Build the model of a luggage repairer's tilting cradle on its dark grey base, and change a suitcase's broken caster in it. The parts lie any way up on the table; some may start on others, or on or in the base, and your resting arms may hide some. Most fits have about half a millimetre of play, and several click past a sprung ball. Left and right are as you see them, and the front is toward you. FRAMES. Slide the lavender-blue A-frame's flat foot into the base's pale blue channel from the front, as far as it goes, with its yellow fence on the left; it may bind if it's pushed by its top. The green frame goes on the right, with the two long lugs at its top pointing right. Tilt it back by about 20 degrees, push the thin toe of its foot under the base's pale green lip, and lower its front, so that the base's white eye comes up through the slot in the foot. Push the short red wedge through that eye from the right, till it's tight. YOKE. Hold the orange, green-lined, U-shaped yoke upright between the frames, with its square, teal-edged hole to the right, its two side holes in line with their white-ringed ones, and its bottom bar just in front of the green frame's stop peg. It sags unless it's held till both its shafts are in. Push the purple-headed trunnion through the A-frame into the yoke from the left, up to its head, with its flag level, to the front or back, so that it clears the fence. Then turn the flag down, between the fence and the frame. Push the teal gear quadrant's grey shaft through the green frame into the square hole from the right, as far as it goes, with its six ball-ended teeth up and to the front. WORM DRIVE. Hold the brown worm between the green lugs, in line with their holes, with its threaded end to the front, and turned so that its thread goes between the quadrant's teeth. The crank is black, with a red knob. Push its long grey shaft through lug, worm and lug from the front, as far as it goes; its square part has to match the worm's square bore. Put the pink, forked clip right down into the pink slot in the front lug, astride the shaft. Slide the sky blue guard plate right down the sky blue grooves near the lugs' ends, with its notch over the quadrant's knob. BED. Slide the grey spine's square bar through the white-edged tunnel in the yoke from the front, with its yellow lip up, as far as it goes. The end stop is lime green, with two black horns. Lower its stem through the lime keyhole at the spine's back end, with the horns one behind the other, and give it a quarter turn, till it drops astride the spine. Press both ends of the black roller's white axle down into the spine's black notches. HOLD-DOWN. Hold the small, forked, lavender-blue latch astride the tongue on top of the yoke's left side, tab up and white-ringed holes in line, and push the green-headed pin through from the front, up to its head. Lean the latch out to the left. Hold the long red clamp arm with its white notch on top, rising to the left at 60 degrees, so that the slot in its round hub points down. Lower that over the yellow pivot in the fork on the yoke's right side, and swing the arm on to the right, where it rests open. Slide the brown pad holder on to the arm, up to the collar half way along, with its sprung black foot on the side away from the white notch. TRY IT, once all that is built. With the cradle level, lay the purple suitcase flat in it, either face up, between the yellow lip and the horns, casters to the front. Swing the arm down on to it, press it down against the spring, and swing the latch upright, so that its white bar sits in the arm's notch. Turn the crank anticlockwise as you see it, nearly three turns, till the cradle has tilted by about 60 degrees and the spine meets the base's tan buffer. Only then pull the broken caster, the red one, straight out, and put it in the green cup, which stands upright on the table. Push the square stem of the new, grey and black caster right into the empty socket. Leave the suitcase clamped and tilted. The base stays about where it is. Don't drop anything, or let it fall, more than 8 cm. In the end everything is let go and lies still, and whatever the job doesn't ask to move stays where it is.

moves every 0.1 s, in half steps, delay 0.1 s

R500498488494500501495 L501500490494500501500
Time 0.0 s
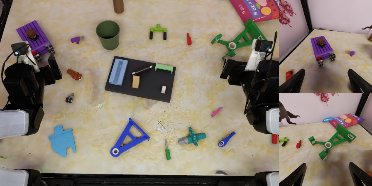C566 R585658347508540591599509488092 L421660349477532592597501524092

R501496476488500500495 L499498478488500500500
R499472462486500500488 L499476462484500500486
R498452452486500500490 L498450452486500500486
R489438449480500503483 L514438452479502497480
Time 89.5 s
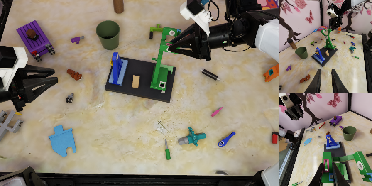C566 R525629340408539507520530593020 L454624312585527545547501412022

R499532492518506484490
R497532492518506482490
R497532494518506482490
R498532496516508482490
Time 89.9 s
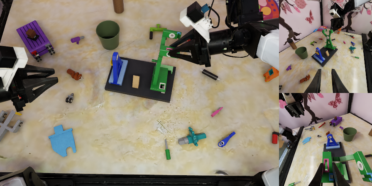C566 R524630337408539510520523595020 L454624312585527545547501412022

R498530502512508484490
R498530502510508485490
R500530502506506485490
R498530498506506485490
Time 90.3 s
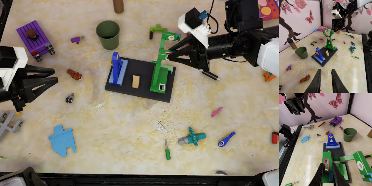C566 R523630335409540512520517596020 L454624312585527545547501412022

R500530500504506485490
R500530502504506487490
R501528506502506488490
R501528506502506488490
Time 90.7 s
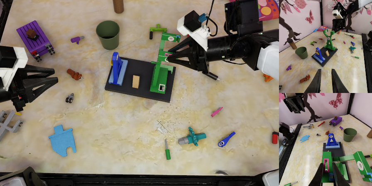C566 R523631334409540513521515597020 L454624312585527545547501412022

R501528506500506488490
R501528506502506488490
R501528506502506488490
R501528506500506488490
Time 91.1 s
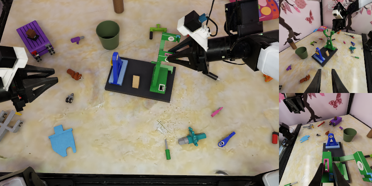C566 R523631334409540513521515597020 L454624312585527545547501412022

R501528506500504488490
R500530502508506485490
R498530500516506484490
R497534494520506483490
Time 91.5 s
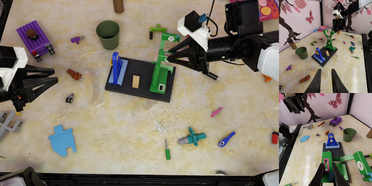C566 R523631333409540514521514597020 L454624312585527545547501412022

R495536493522506483490
R495540491520506483490
R495544493518506482490
R498546498512508482490
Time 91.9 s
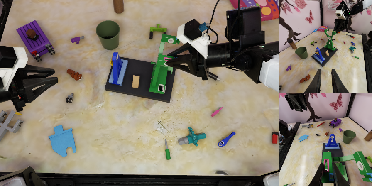C566 R522630330409539518521505598020 L454624312585527545547501412022

R502550502506508481490
R506556503499510480490
R508560503497510478490
R508564501495510476490
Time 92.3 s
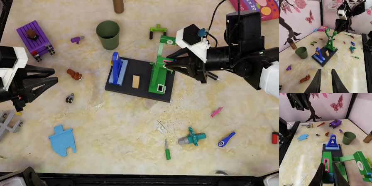C566 R522630328409538519521501598020 L454624312585527545547501412022

R510570501491510475490
R510572501491510475490
R510572501491510475490
R510570501491510477490
R510570501491510477490
R510572501491510475490
R510570501491510475490
R510570501491510475490
R510570501491510475490
R510570501491510475490
R513568504487510477490
R515566508483510480490
R516562514481510480490
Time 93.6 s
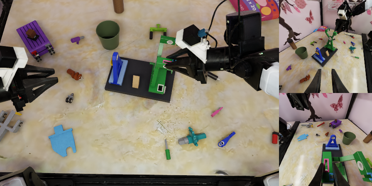C566 R522630328409538519521501598020 L454624312585527545547501412022

R516558516480510482490
R516554518480510482490
R516552518482510482490
R516550518482508484490
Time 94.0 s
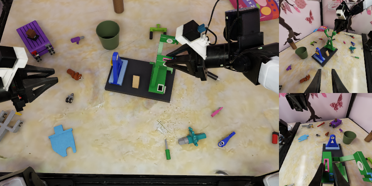C566 R522630330409538517521505598020 L454624312585527545547501412022

R516546518482508484490
R519544520482508486490
R517540520484508486490
R517536520484508488490
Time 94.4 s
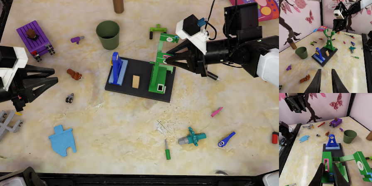C566 R522631332409539515520511597020 L454624312585527545547501412022

R517534520486508488490
R517532520486508488490
R517530520484508488490
R517528522482508488490
